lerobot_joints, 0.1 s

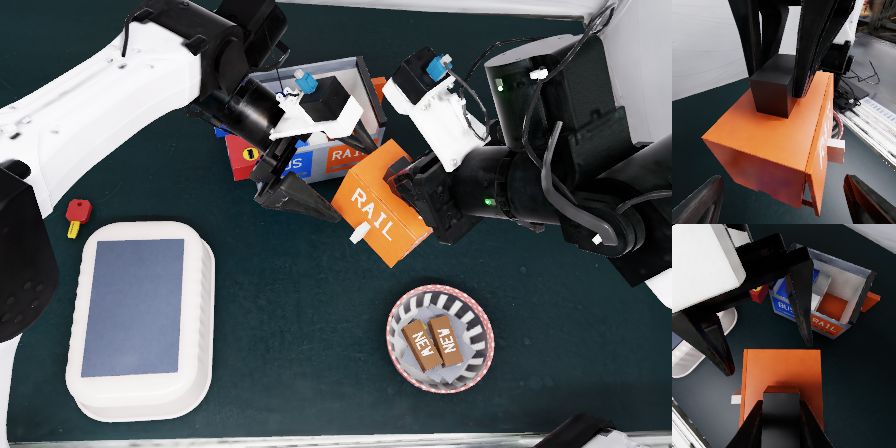R joints 29 69 71 -52 -9 -7, 269 -123 257, 47 44 -76, 64 -76 -5, 22. L joints -33 126 112 -64 69 81, 299 -71 206, -44 -82 -35, -87 49 -5, 85. Camera 1 2 714, 43 -10 -90, -5 -99 9
{"right_j1.pos": 29.2, "right_j2.pos": 68.8, "right_j3.pos": 70.8, "right_j4.pos": -52.0, "right_j5.pos": -8.9, "right_j6.pos": -6.6, "right_grip.pos": 25, "left_j1.pos": -32.9, "left_j2.pos": 125.6, "left_j3.pos": 111.6, "left_j4.pos": -64.2, "left_j5.pos": 68.8, "left_j6.pos": 80.9, "left_grip.pos": 96}

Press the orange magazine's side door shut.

{"right_j1.pos": 26.9, "right_j2.pos": 72.6, "right_j3.pos": 72.8, "right_j4.pos": -58.2, "right_j5.pos": -16.7, "right_j6.pos": -24.8, "right_grip.pos": 0, "left_j1.pos": -31.6, "left_j2.pos": 126.5, "left_j3.pos": 112.2, "left_j4.pos": -72.8, "left_j5.pos": 69.9, "left_j6.pos": 87.6, "left_grip.pos": 96}
